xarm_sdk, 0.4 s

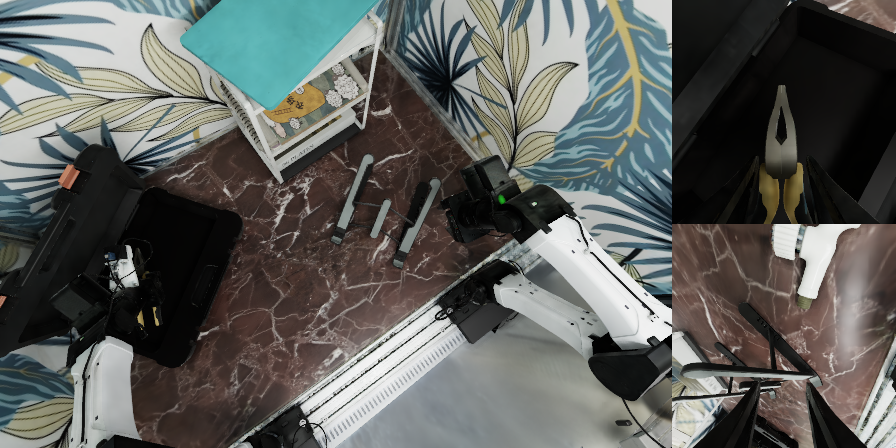R 190 -310 125, 28 3 -96, -95 17 -27, 49. L 466 345 73, 55 -11 -83, -32 -94 -9, 47. Camera 177 24 814, 20 -16 -97, -56 -83 2
right.set_servo_cartesian([189.6, -310.4, 124.7, -164.1, 4.6, -99.0])
right.set_gripper_position(447)
left.set_servo_cartesian([466.0, 345.3, 72.9, -173.6, -33.8, -22.1])
left.set_gripper_position(427)

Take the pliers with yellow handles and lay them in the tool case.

right.set_servo_cartesian([174.5, -334.3, 112.2, -171.9, -0.9, -106.5])
right.set_gripper_position(441)
left.set_servo_cartesian([473.4, 354.9, 40.3, -171.7, -32.8, -24.5])
left.set_gripper_position(34)
